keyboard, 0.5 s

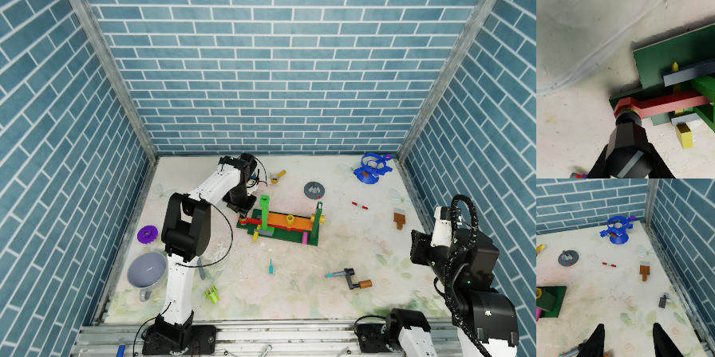R 401 611 319, 16 52 84, 98 -1 -19, 42. L -91 820 518, 1 100 0, 89 -1 -46, 31. Camera 903, 1 77 64, 100 -1 0

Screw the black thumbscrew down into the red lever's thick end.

L> z13
